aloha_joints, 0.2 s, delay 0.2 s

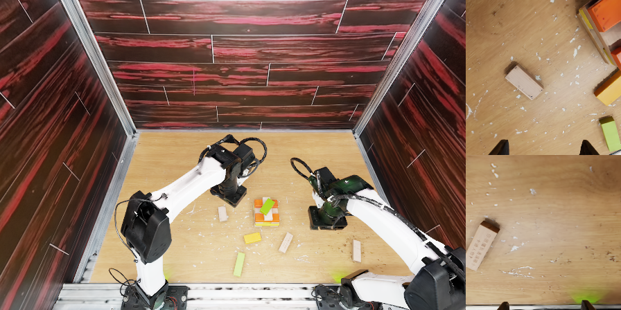R joints 21 75 59 -74 0 22, 189 -227 127, 0 0 -100, 1 -100 0, 48. L joints -41 105 95 -75 0 -4, 275 70 152, 6 -4 -100, -60 -80 -1, 49. Camera -109 62 881, 62 0 -78, 0 -100 0
[-0.719, 1.840, 1.666, -1.316, -0.003, -0.068, 0.54, 0.375, 1.308, 1.037, -1.290, 0.006, 0.382, 0.54]

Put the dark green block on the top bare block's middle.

[-0.715, 1.832, 1.660, -1.315, -0.003, -0.068, 0.55, 0.375, 1.308, 1.037, -1.290, 0.006, 0.382, 0.55]
